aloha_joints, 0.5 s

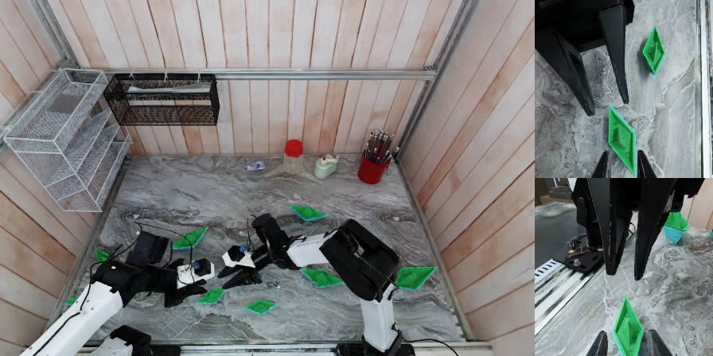R joints 46 113 55 17 -65 -37, 179 93 93, -44 86 -26, 90 44 -3, 32. L joints -20 50 34 -49 35 52, 150 148 120, 13 -66 -74, -98 -17 -2, 17. Camera -141 -28 901, 65 0 -76, -1 -100 -1
[-0.347, 0.878, 0.600, -0.849, 0.606, 0.909, 0.18, 0.796, 1.970, 0.955, 0.297, -1.136, -0.649, 0.34]

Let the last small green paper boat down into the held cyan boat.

[-0.347, 0.878, 0.600, -0.849, 0.606, 0.909, 0.19, 0.799, 1.931, 0.980, 0.251, -1.140, -0.658, 0.35]
